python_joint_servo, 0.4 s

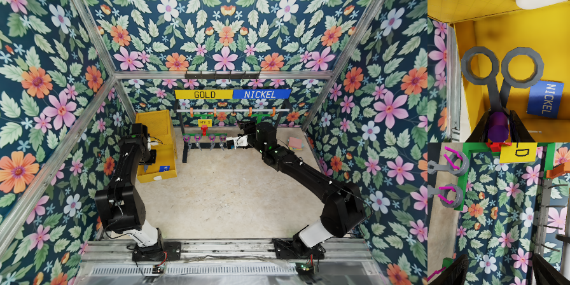R joints 29 90 72 2 1 -89, 449 -64 293, 85 44 -29, 25 13 96, 71. L joints 9 92 83 -63 -7 7, 350 384 173, 27 19 -94, 8 -98 -17, 20. Camera -117 68 886, 63 -1 -77, -1 -100 0
right.servo_j([0.502, 1.579, 1.265, 0.036, 0.016, -1.558])
right.gripper.move(0.071)
left.servo_j([0.156, 1.614, 1.455, -1.096, -0.127, 0.119])
left.gripper.move(0.020)

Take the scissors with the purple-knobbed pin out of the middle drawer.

right.servo_j([0.503, 1.584, 1.271, -0.011, 0.007, -1.556])
right.gripper.move(0.072)
left.servo_j([0.006, 1.354, 1.327, -1.116, -0.147, 0.074])
left.gripper.move(0.009)
